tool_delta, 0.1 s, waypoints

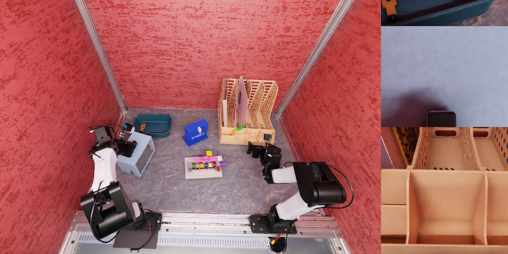R 403 773 515, 7 33 94, 100 -1 -7, 89. L -281 708 450, 23 75 63, 95 -2 -32, 16. Camera 872, 2 77 63, 100 -2 0

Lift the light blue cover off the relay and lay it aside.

R494494492500500500495 L501500499500500500529
